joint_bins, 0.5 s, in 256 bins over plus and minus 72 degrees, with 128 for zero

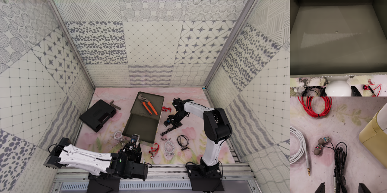R joints 18 110 74 -62 -33 -106, 268 -118 62, -30 49 -82, 86 52 0, 42. L joints -98 61 43 -59 -57 -74, 115 107 175, 80 -24 -55, -29 -96 0, 28. Camera -101 57 878, 64 0 -77, -1 -100 0

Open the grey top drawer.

128 128 128 128 128 128 112 127 127 127 129 128 129 116
